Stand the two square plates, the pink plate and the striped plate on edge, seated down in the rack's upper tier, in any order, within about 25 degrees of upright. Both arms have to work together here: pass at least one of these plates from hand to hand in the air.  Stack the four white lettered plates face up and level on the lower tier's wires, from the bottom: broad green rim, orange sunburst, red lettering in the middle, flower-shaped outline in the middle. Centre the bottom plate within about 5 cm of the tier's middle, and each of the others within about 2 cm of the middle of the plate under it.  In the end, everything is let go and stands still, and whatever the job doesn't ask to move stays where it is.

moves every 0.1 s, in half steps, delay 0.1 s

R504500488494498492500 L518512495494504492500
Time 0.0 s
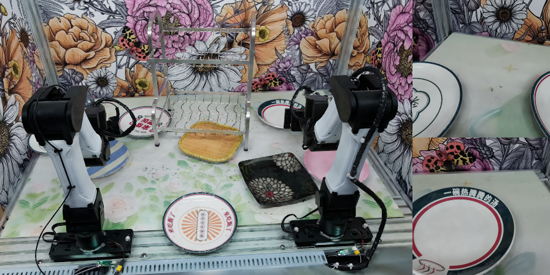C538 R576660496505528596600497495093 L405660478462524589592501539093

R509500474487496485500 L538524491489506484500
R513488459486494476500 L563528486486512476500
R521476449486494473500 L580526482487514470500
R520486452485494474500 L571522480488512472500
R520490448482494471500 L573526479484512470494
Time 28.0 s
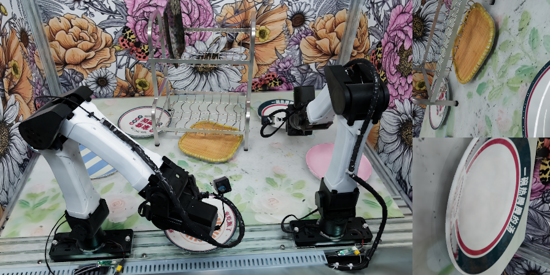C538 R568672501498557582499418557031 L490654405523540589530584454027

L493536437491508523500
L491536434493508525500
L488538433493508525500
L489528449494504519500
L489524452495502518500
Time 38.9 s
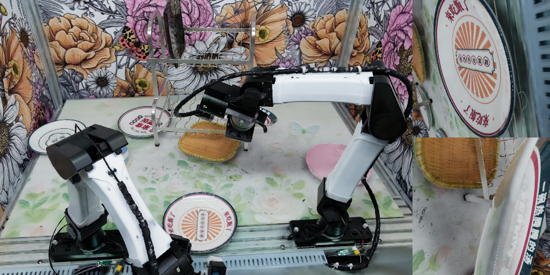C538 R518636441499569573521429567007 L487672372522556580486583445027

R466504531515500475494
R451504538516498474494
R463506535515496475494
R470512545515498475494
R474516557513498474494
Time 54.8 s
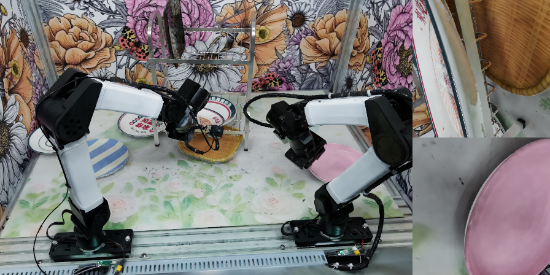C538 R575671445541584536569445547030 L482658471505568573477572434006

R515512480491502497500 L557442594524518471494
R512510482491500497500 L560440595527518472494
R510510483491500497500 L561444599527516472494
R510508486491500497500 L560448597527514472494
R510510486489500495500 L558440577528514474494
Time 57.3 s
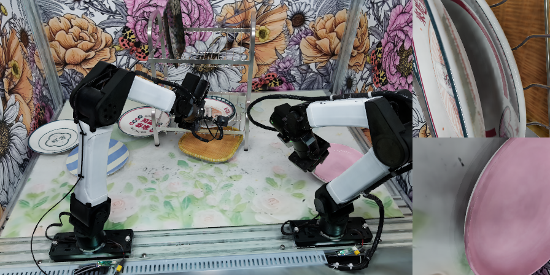C538 R577673442543585532569447548030 L490664493518565574477576439006

L518462522516502489494
L510470518513500491494
L505480511508498494494
L502488506
L499492503
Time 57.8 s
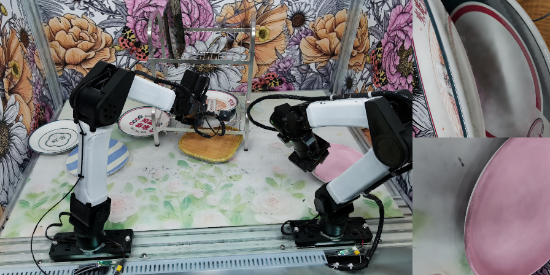C538 R577673442543585532569447548030 L493660496522559578480581444006

L498496501
hold
hold
hold
hold
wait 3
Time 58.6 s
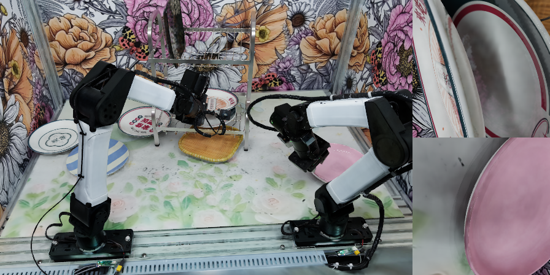C538 R577673442543585532569447548030 L492660496522559578481581444006

hold
hold
R500514510501498502500 L499510503
R498532518504498502500 L497518509500496500494
R505550521 L497530509
R509560520 L496540512498496501494
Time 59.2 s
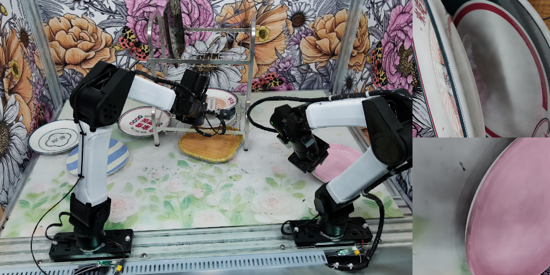C538 R578677443543584531569447549030 L492660497521558578482581444006

R516552523504498502500 L497548509
R516542527504496502500 L495550503497498502494
R519530531505496504500 L496538501499498503514
R519522531504496502500 L494528499498498501507
R518518526 L494526495497498502514
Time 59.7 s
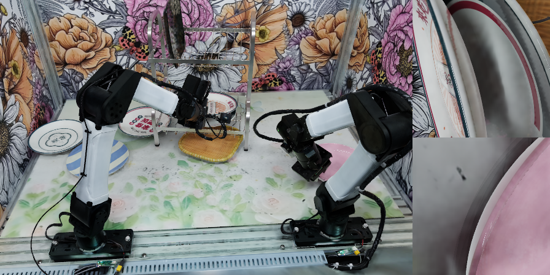C538 R583685445544584530569446549030 L493664499520558579483582445012

R518518522 L493534490493500505506
R512514514501498502470 L490536478492500506505
R505508507499500503470 L487536467492500506500
R499504506501500502489 L484534460492500506500
R498504501499500503495 L484524453492502506500
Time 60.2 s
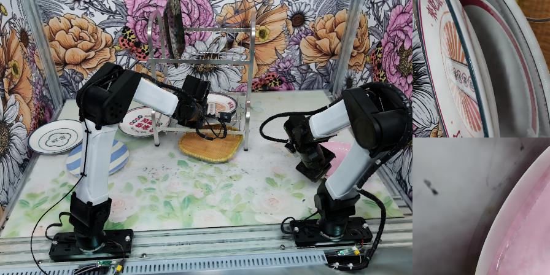C538 R586687448545584531568446549006 L492665499519557580484582445022

R498504501499500503495 L484498445495502503500
R498504501499500503495 L487476439497502502500
R498494497497500502495 L490464432
R502482492 L487468429495502503500
R502468492494500502495 L483484434492502506500
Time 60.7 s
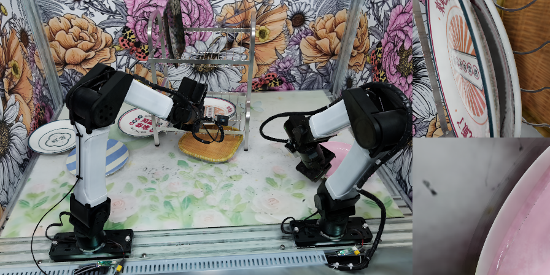C538 R586687448545584531568446549006 L490661491519556580484583446022

R500454493 L484496441490502507500
R499450498 L484518453487502509500
R501452502 L484538460484502511500
R503458501 L485546464484502511500
R503464501 L486546466484502511500
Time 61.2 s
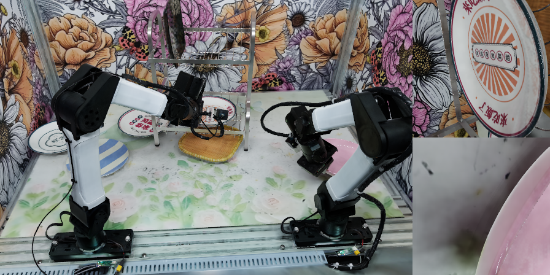C538 R585681447543586528569448551006 L489653488520553582487585449022

R502470503 L487544467485504510500
R501470509507500500495 L487542467485504510500
R501470512508500502495 L490536471487504509500
R500466514510500500495 L496518481492504506500
R500466517510502500495 L502504492
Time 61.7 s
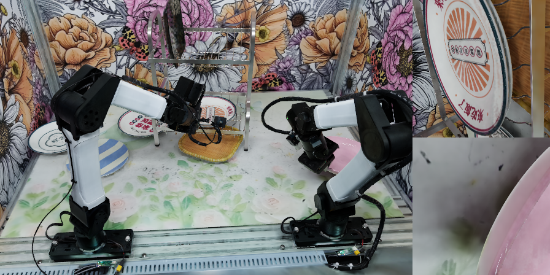C538 R586677446543586528569449551006 L487659484518559579483580443022

R500472514507502500495 L502498496
R501478512507502500495
R502482511507502500495
R502482511507502500495
R501482512507502500495
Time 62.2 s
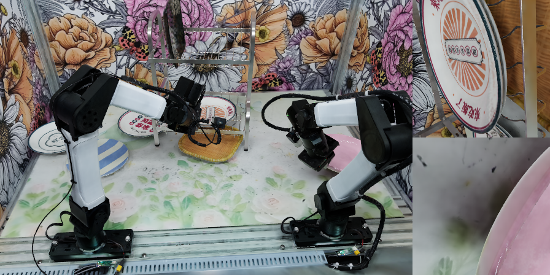C538 R585676447543586528569449551006 L487659483518559578482580443022

R501482512507502500495
R502484511507500500495
R503488508
R502494503
hold
hold
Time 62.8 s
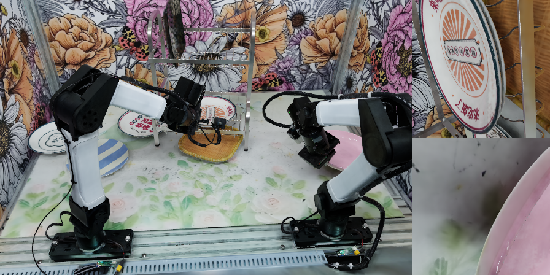C538 R585674448542585531570448549006 L487659483518560578482580443022

hold
R489486498499500503495 L492500496494494495500
R478472493500498510495 L482502488488490489500
R463450492501496516495 L469498483483484482500
R449438489506494523495 L462494480480480478500
R447444486504494524495 L457496483478478479500
R447446483503494525495 L455502485477476477500
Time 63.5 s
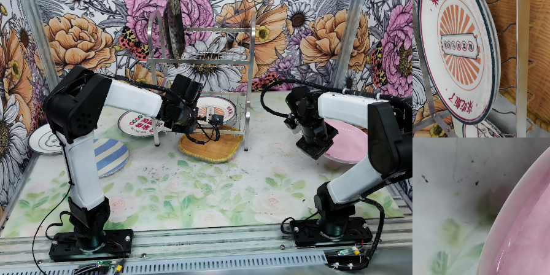C538 R580664449536586537571449549006 L485657481519563576490578438022

R447446483501494526495 L454508483475476478500
R443440484502494528495 L454506483475476478500
R457458486501496523495 L464504486480482482500
R455458485501496523495 L467506487480482482500
R453456484501496523495 L465506488479480480500
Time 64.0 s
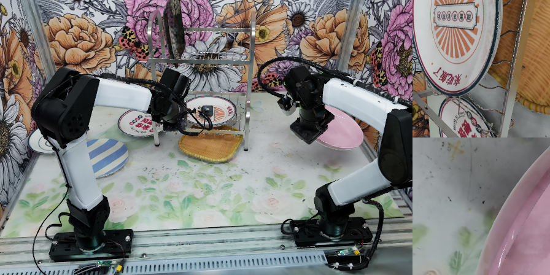C538 R572651449523587543575455550006 L477656478518568571507571430022

R443438488505492528495 L458506488478478479500
R453452491504494524495 L466504489483482482500
R454452490504496524495 L468502488483482482500
R452452487503494525495 L469504487481480479500
R443436488505492528495 L459506487478478479500
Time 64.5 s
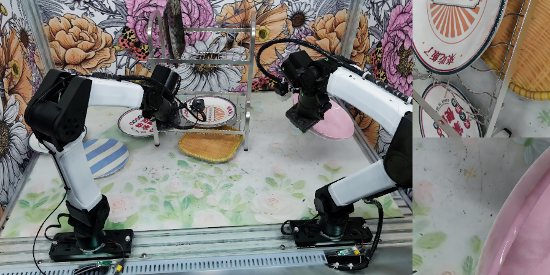C538 R564640449511587549577461551006 L472656477519572566521563425022

R454452493504494524495 L467504491481482484500
R453452491504494524495 L469504490481482484500
R450454491501492523495 L470502489481482479500
R440438490505490528495 L464498491480478478500
R451450495504492524495 L472494495485482481500
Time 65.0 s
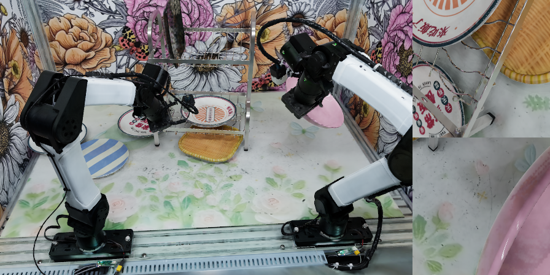C538 R557627448498584554579468552006 L465657475519577560535552422022

R449452494504494524495 L475494495485482481500
R448450492503492525495 L475492495484480480500
R438434491505490528495 L467490498482478478500
R451448495504492524495 L475486503486482480500
R449448494503492525495 L479484505488482479500
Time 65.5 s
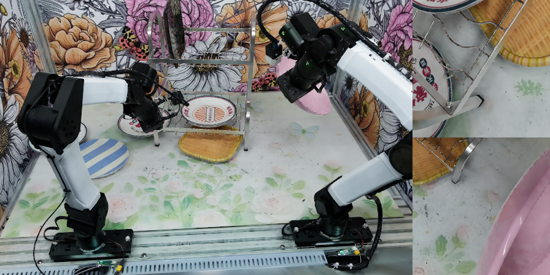C538 R548614447485579560580474555006 L458658474520581555549540422022

R448448495503492525495 L477486506487482477500
R438434494506488530495 L471488508484478477500
R446446496505490525495 L478488508488482482500
R446444496504490527495 L482492510486482480500
R440438498505490528495 L481500511484482480500
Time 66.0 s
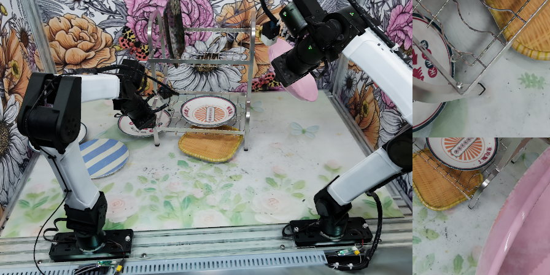C538 R541601447472573563580481557006 L453657474524582551561528426022

R432426496507488532495 L471502515480478478500
R443446495504488527495 L477506513483482482500
R443442495505488528495 L479510512482482481505
R438438499506488530495 L481512511481482479505
R425424501508486533495 L475512517480480478500
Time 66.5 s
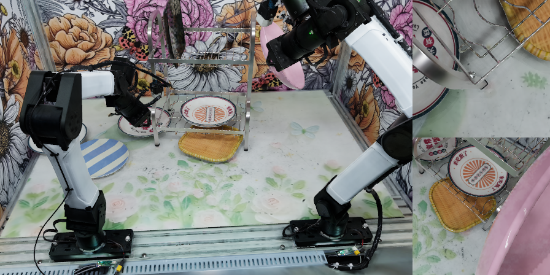C538 R534591446462566564579488560006 L449658475527584548571517431025

R435438501506488530495 L480508516482484481500
R433434505507488532495 L481508515482484481500
R428430508507486534495 L482508517481482479500
R416416509509482538495 L476512519479480476500
R425428508509484535495 L481512515481482479500
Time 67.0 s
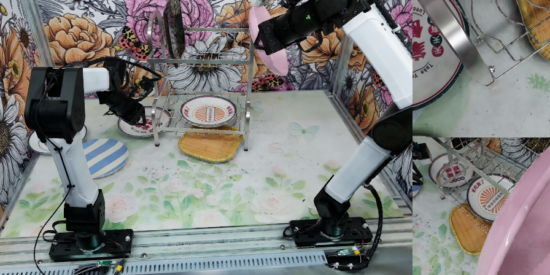C538 R525578447449557565577496564006 L443659479531584544580502439026

R423430514508484536495 L481512515481482479500
R418432522508482536495 L481510515480482478500
R408422532508482540495 L476510521479478476500
R420434526508484536495 L480512516481482479500
R429442542507486534495 L481514515479482480500
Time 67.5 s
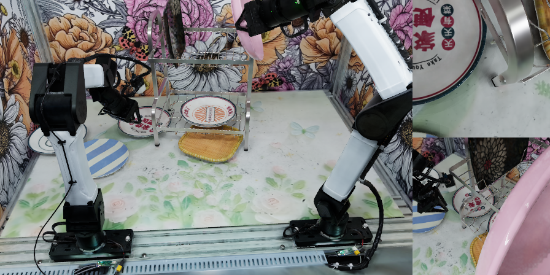C538 R514570451439548563573504568006 L439661482535584541585490448026

R435446554506486537495 L481514515478482479500
R429444570507486539495 L476514521477478474500
R438452550507486532495 L481512515481482479500
R440458551507484532495 L482514512480482478500
R448460558507486532495 L481512515479480476500
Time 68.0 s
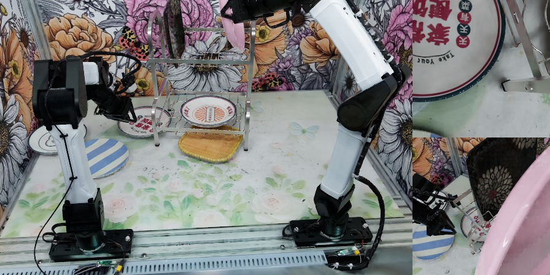C538 R506567462433541562571513569006 L435662485539584538588477459026

R452460574508488533495 L474514523477478474500
R449474584507488532495 L468518524472474470500
R447482585506488530495 L468520524470472467500
R455478562508488526495 L476518519475476471500
R459484557507488524495 L475520517473474468500
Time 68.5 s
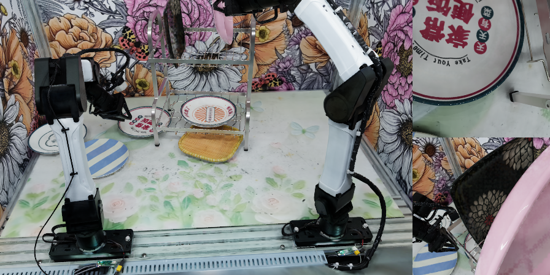C538 R501568479429534562570522568006 L428664491546582535589461476026

R464490557507486524495 L473520521471472464500
R466500560506488523495 L464520529468468461500
R466510560506488520495 L462524529466464461500
R465512548505488518495 L464524525464464459500
R467508537507488517495 L467524523467466459500
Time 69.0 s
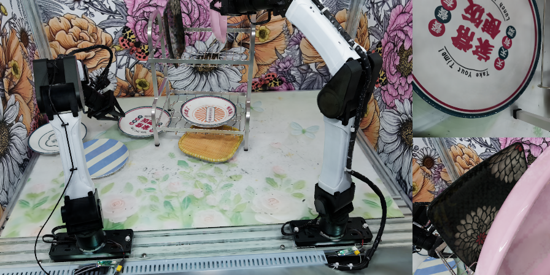C538 R500571489427530561568526568006 L422667497553578534584445496026

R474494523509490516495 L480520514473476468500
R475494517509490513495 L482518510475478471500
R479496515509490513495 L484516509476480473500
R480498514508490512495 L486516507481484476500
R482500510507492510495 L483520507480484478500
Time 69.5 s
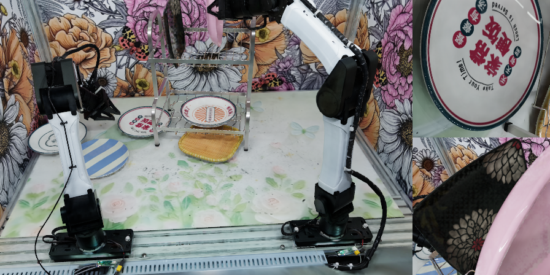C538 R498576493426529561567529568006 L417669501559573534573434515026

R483492504508492512495 L483520504480486478500
R484490501508490512495 L485518506484488480500
R486492497508490512495 L485520503484488480500
R489488495508490512495 L487520502482488481500
R491482494511492512495 L488518504483488482500
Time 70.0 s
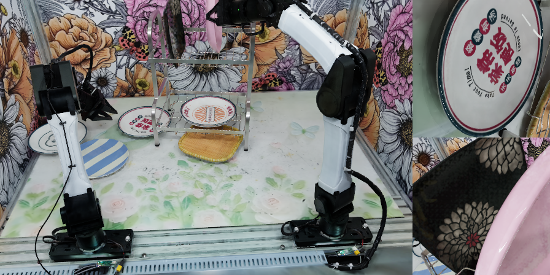C538 R497580495426530560567530568006 L414670503562571534568430522026

R493470490511492512495 L488518504486490483500
R494458487513492513495 L488520501487490485500
R494452487515492514495 L490518500488492486500
R494452487515492514495 L492518498489494488500
R494454487515492514495 L494516499490496490500
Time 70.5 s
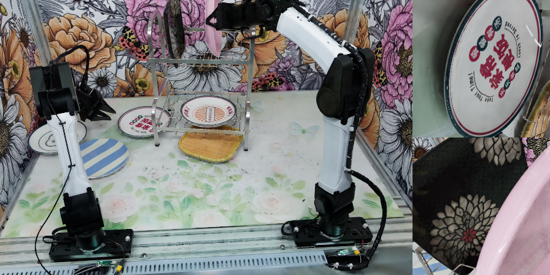C538 R497583495426531559567530568006 L413671504563570535564428527026

R495458489513492513495 L496516498490496490500
R495470493508494509495 L495516496490496490500
R494486499505496504495 L497518495490498490500
R495500503 L497516495490498492500
R498504504 L499510496494498495500
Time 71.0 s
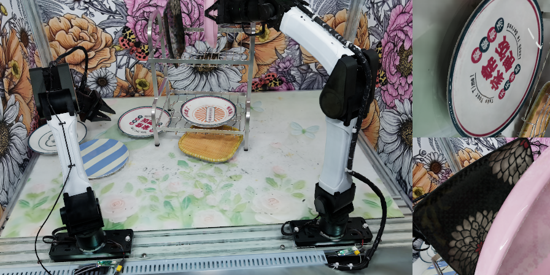C538 R496577493422523558563530572006 L412673504565568534561427530026

R499506506
R499506506 L502496499
R499506506
R498506504
R498506504
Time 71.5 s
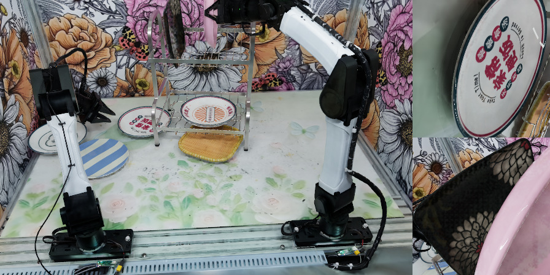C538 R496577493422523558563530572006 L412673504565568533560427531026

R498506504
R498506504
R498506504
R499504503
hold
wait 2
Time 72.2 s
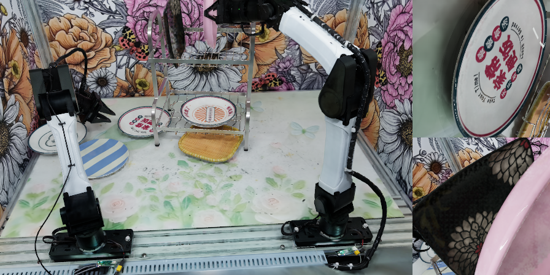C538 R496577494422523558563530572006 L412673504565568533560427531026

hold
hold
hold
hold
hold
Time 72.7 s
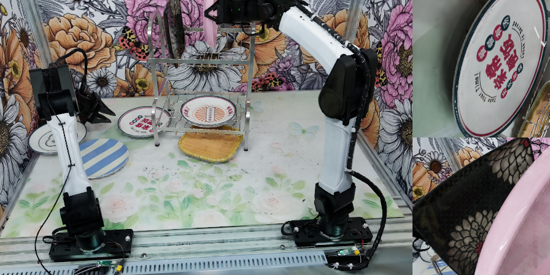C538 R496577494422524558563530572006 L412673504566568533560427532026

hold
R500502500501500502495
R500506500502500503495 L498496501
R501510502
R501516502
R503502498505502504495 L498496501
R505494494506502505495 L498496501
R506490491509500506495
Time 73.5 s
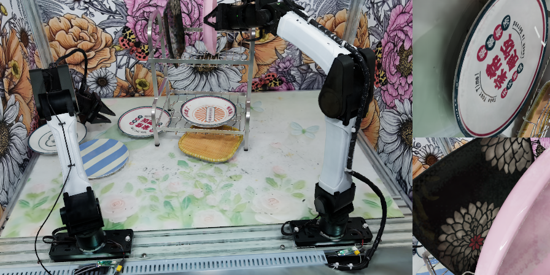C538 R495583495423526558563530571006 L412673504566568533560427532026

R506486488509500506495
R506486488509500506495
R506486488509500506495
R506486488509500506495
R506488488506500505495
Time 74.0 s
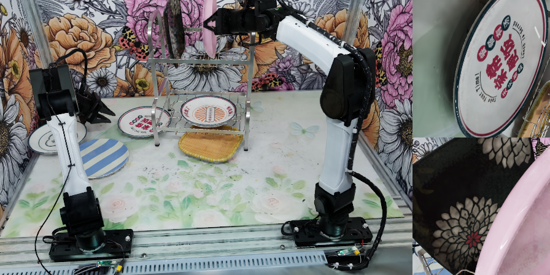C538 R495586495422526558563530571006 L412673504566568533560427532026

R506490488506500505495
R506490488506500505495
R506496488506500505495
R506500488506500505495
R508502490505500504495
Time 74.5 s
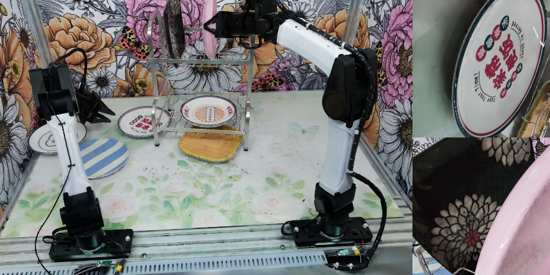C538 R495587495422524558563530572006 L412673504565568533560427532026

R506506491
R507508493
R510512493
R508516494
R508520494
